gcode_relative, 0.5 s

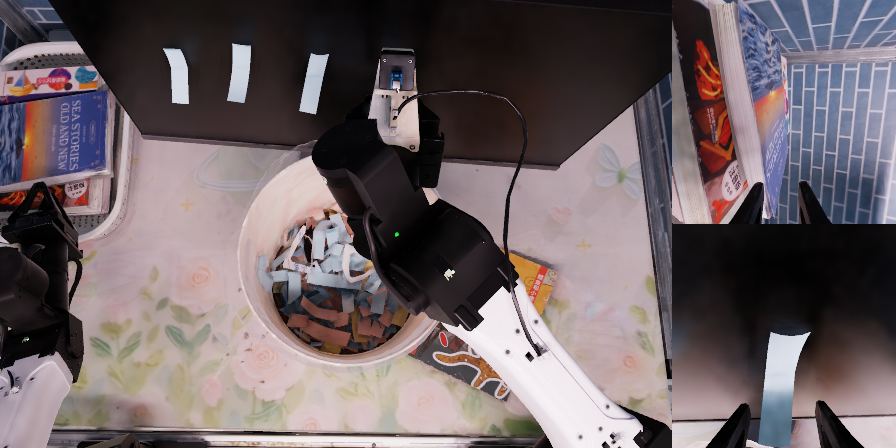R 427 -58 383, 89 -9 -45, -7 -100 5, 46. L 386 424 177, 92 27 -28, 28 3 96, 23. Camera 154 -1 938, 25 1 -97, 1 -100 0

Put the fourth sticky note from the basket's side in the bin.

T1 G91 G1 X0.7 Y0.2 Z-0.7 A0.0 B0.1 C-0.1 S35.8
T2 G91 G1 X0.0 Y0.0 Z0.0 A0.0 B0.0 C0.0 S24.1
